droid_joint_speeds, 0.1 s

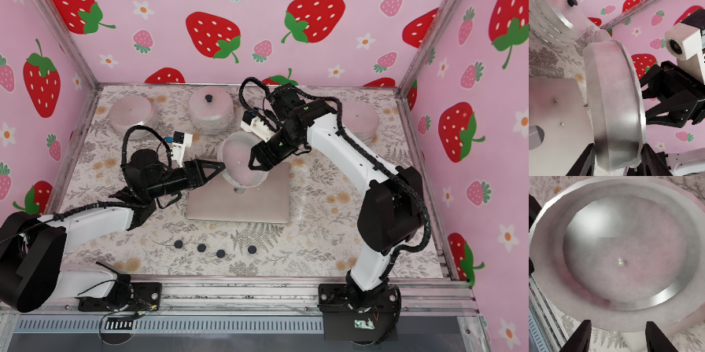R joints 31 101 91 -61 -26 -11, 308 -44 181, 4 53 -84, 72 -60 -34, 47. L joints -25 77 27 35 38 -54, 287 61 181, 44 -88 -18, -34 -35 87, 41. Camera -144 -49 891, 50 -1 -87, 0 -100 2

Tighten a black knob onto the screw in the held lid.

[0.37, -0.55, -0.51, -0.25, 0.46, -1.09, 0.48, -0.01, 0.02, -0.02, 0.06, 0.03, 0.01, 0.67]
